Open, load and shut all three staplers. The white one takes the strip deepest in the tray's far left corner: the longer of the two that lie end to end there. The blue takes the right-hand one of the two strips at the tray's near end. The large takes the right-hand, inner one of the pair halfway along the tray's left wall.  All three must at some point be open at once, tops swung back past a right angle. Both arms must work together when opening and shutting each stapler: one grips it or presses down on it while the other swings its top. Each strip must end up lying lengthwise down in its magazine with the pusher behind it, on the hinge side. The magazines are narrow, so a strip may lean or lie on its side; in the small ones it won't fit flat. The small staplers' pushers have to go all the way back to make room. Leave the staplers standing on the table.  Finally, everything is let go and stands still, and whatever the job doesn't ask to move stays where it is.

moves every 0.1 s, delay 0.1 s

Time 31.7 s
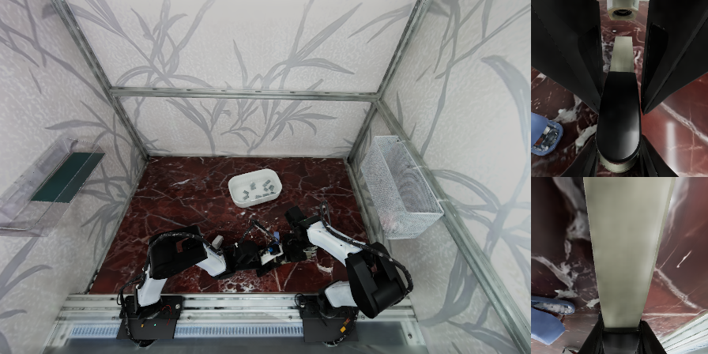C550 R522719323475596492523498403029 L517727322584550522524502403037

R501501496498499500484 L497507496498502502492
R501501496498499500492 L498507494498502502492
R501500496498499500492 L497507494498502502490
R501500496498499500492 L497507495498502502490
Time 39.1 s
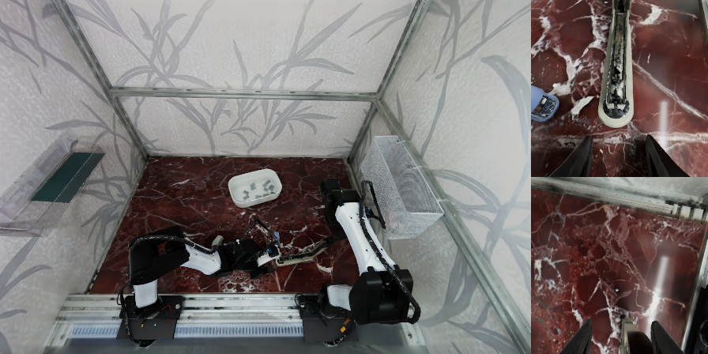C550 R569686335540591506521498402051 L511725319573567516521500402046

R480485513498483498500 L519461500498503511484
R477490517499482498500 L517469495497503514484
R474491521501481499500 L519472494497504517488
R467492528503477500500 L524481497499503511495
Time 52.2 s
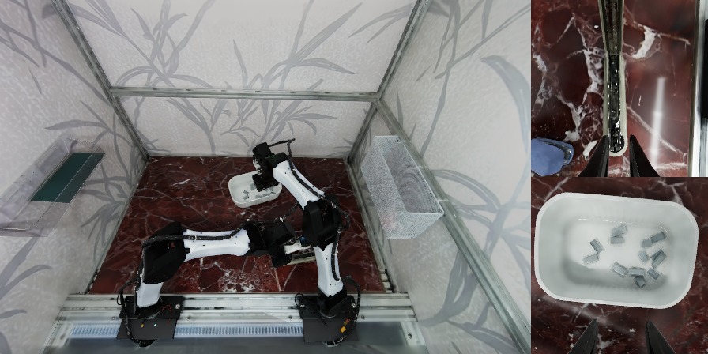C550 R500692390487592537591496541041 L526710320554584509514501401019

L509516500
L508518500
L506519499
L505518499
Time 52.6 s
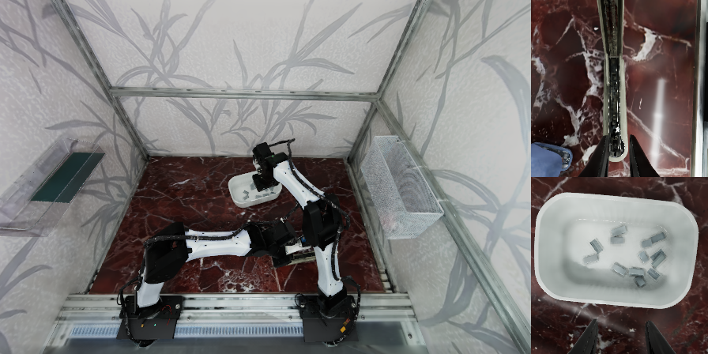C550 R500692390487592537591496541041 L527711320554583509514502401019

L504517498499499502500
L503517498499499503500
L502518498498498503500
L501518497498499504500
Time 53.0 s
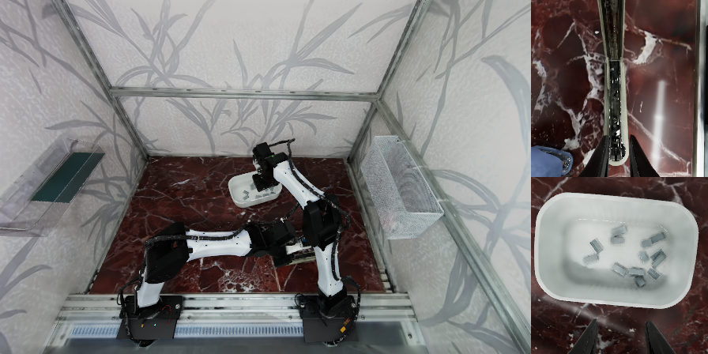C550 R500692390487592537591496541041 L528711321556583510514502401019

L501518497498499504500
L501518497498499504500
L501518497498499504500
L501518497498499504500
L501518497498499504500
L501518497498499504500
L501515497499499503500
L502506498
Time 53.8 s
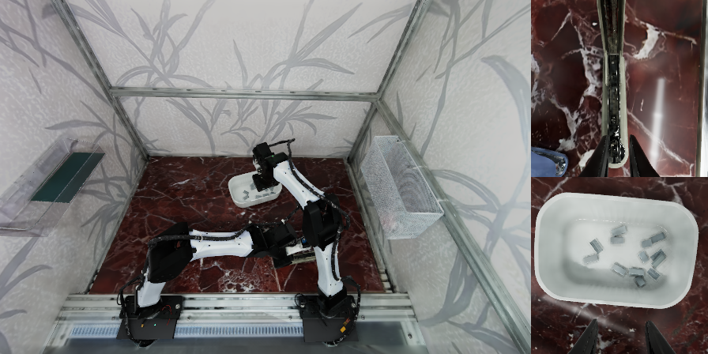C550 R500692390487592537591496541041 L528715320553584509515501401019

L503499500
L502497502
L502497502
L502497502
L502497502
L502496502
L502497502
L502497502
L502497502
L502497502
L502497503
L502497503
L502500502
L503503502
L503506501
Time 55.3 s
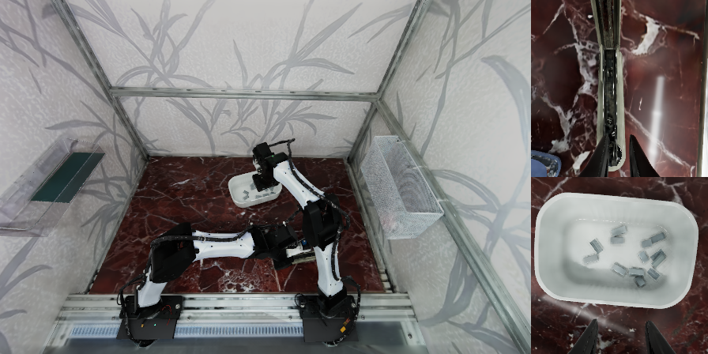C550 R500692390487592537591496541041 L528717320553585508515500401019

L502509500
L501511500
L500513500
L499515499
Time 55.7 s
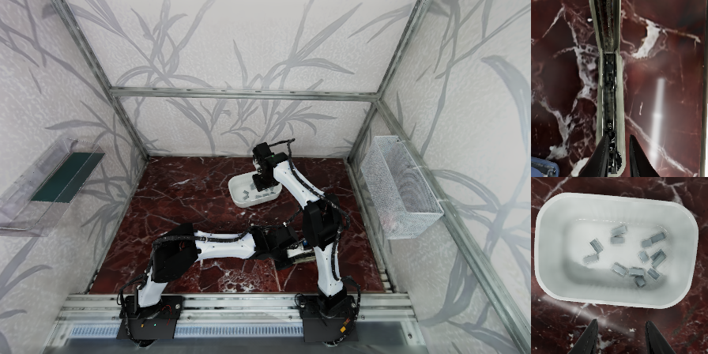C550 R500692390487592537591496541041 L529718320554584509515501401019

L498517499
L494520498
L491522497
L490522497
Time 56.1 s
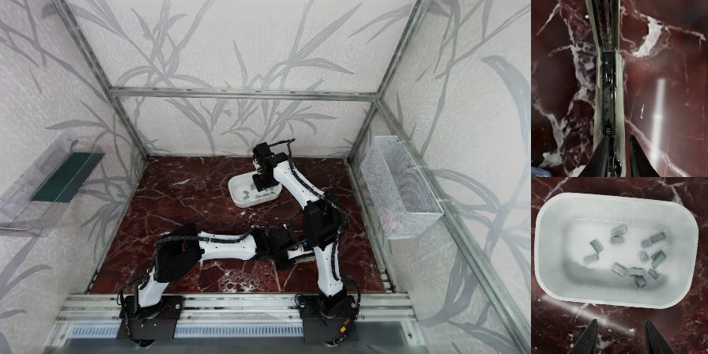C550 R500692390487592537591496541041 L529721319554584509515501401019

L491520498
L491519498
L489519497499499503500
L486522497499499505500
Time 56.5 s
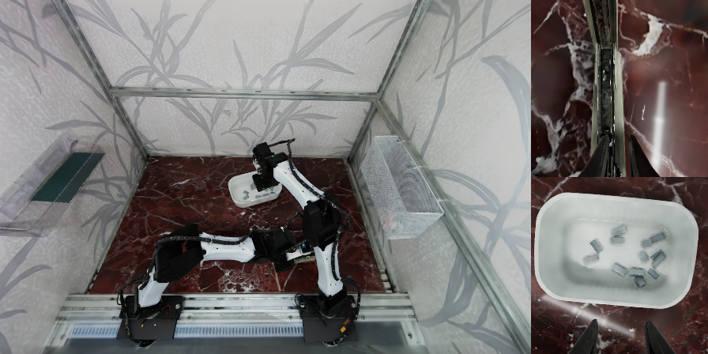C550 R500692390487592537591496541041 L530722319557581510515501401019

L483525496498499506500
L481527495498499507500
L479530495498499508500
L478530495497499509500
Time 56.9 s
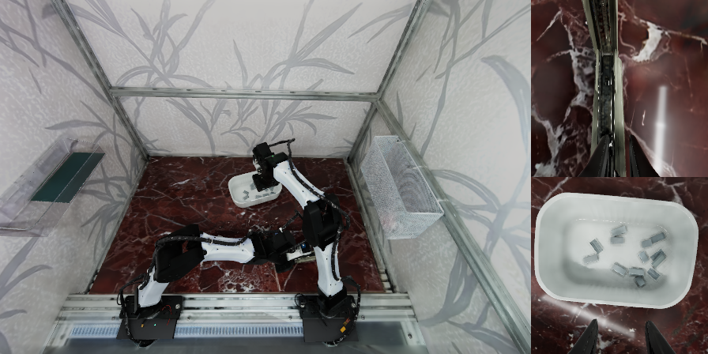C550 R500692390487592537591496541041 L531722320560579511515502401019

L477530494497499510500
L476530494497499512500
L475530494496499512500
L475530494496499512500
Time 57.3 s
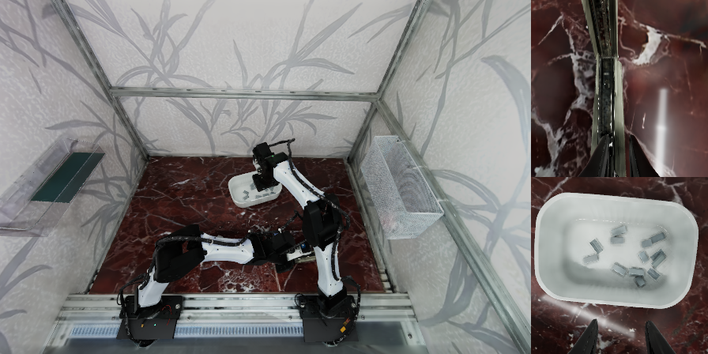C550 R500692390487592537591496541041 L532722320562578511515502401019

L475530494496499512500
L475530494496499512500
L475530494496499512500
L475530494496499512500
L475530494496499512500
L479530495496499512500
L483529495496499512500
L487529496496499512500
L492528497496499512500
L494529497497499512500
L494529497497499512500
L493529497497499512500
